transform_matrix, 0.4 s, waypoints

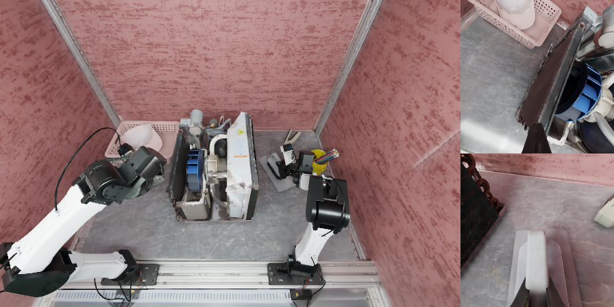R 460 -303 72, 75 37 -55, 38 -92 -9, 15. L 235 186 321, 65 9 -75, 44 -85 29, 0. Camera -121 -68 885, 62 0 -79, 0 -100 0
right matrix: 0.538 0.382 0.752 0.460 0.140 -0.920 0.367 -0.303 0.831 -0.092 -0.548 0.072; gripper: 0.015
left matrix: 0.614 0.441 0.655 0.235 0.518 -0.851 0.088 0.186 0.596 0.285 -0.751 0.321; gripper: 0.000

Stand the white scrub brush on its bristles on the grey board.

right matrix: 0.548 0.374 0.748 0.459 0.143 -0.923 0.356 -0.303 0.824 -0.088 -0.560 0.067; gripper: 0.000
